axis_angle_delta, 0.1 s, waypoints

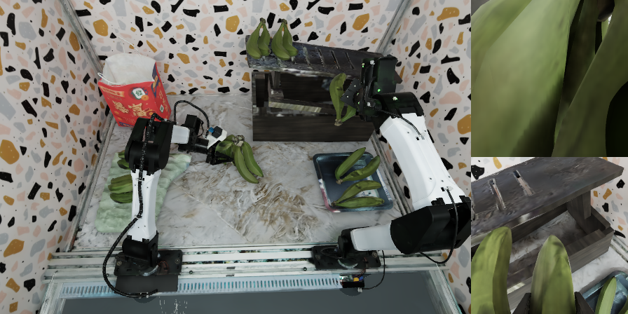R 380 -335 333, 77 -30 -56, -49 -84 -22, 35. L 382 43 48, -16 -96 -22, -99 15 6, 60. Camera -179 46 851, 56 -2 -83, -3 -100 0

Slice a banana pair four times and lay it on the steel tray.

right position: -5.1 -1.7 -3.8; rotation: -0.82 0.06 -0.57 7.8; gripper: 2.9
left position: -0.1 0.0 0.1; rotation: -0.20 0.90 0.38 0.6; gripper: 5.4
